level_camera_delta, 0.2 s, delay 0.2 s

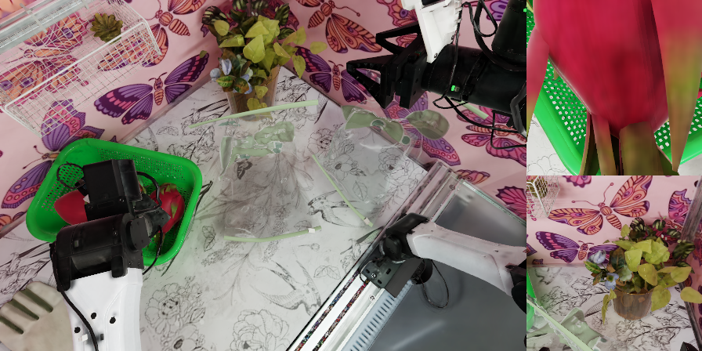R 155 307 322, -69 36 63, 68 0 73, 70. L -236 550 134, -29 91 30, 66 -4 75, 14. Camera 749, 1 92 39, 100 -1 0

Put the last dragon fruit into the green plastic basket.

R500500500500500500499 L477495490494488501486
